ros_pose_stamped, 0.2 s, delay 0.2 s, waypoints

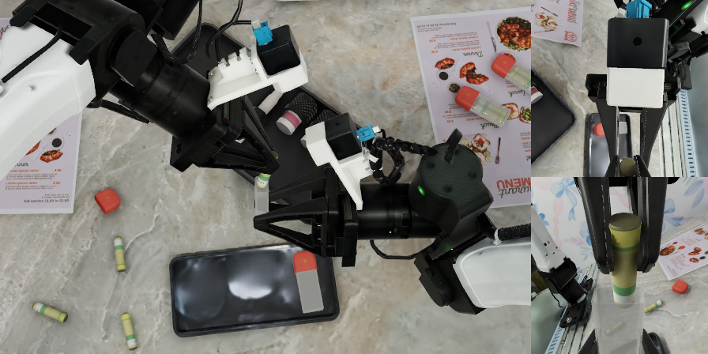R 229 -10 162, -1 100 -3, 88 -1 -48, 25. L 264 -6 223, -28 -73 -62, -89 -3 45, 9. Camera 3 -4 850, 36 0 -93, 0 -100 0
right_pose: {position: {x: 0.2287, y: -0.0097, z: 0.1620}, orientation: {x: -0.616, y: -0.369, z: -0.354, w: 0.600}}
right_gripper: {position: 0.0250}
left_pose: {position: {x: 0.2643, y: -0.0062, z: 0.2234}, orientation: {x: 0.707, y: -0.556, z: 0.128, w: 0.419}}
left_gripper: {position: 0.0091}

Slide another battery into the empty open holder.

right_pose: {position: {x: 0.2322, y: -0.0096, z: 0.1742}, orientation: {x: -0.604, y: -0.373, z: -0.372, w: 0.598}}
right_gripper: {position: 0.0000}
left_pose: {position: {x: 0.2582, y: 0.0002, z: 0.2224}, orientation: {x: 0.682, y: -0.499, z: 0.208, w: 0.492}}
left_gripper: {position: 0.0000}
